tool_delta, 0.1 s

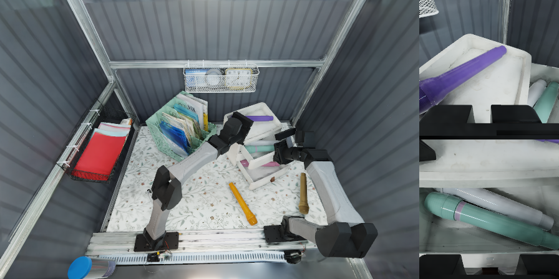R 321 694 420, -29 74 62, 91 1 41, 17. L 171 645 532, 65 34 68, 72 2 -70, 0. Camera 899, -1 79 62, 100 1 0

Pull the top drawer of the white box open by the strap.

R475500461501488498483 L471500506500492499500
